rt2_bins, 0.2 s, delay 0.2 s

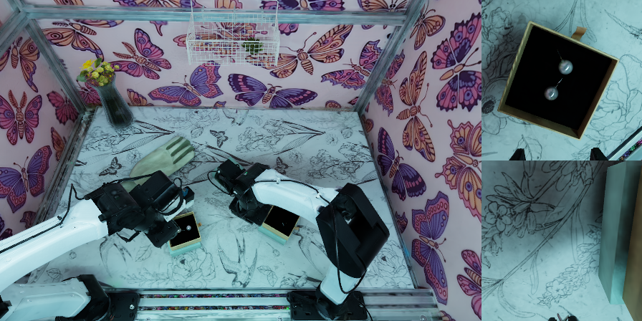R 234 -100 68, 8 -6 -100, -52 -85 0, 9. L 172 125 131, 16 -17 -97, -73 -68 -1, 44. Camera -93 -48 851, 56 -3 -83, -1 -100 3

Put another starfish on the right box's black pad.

0 130 109 136 128 129 126 241 128 128 128 128 128 128 134
